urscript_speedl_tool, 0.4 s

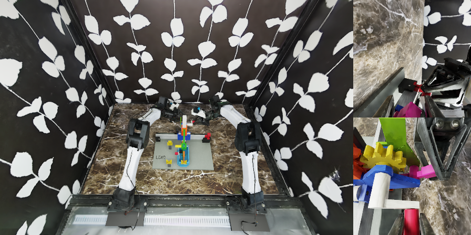R 130 764 588, -76 65 4, 3 -2 100, 16. L 59 769 631, 94 35 2, 35 -94 0, 37. Camera 883, 1 77 63, 100 -1 0

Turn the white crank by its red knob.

speedl(in_tool([0.001, 0.001, -0.001, 0.00, 0.00, 0.00]), a=5) # right
rq_move(219) # right
speedl(in_tool([0.000, 0.000, 0.000, 0.00, 0.00, 0.00]), a=5) # left
rq_move(151) # left
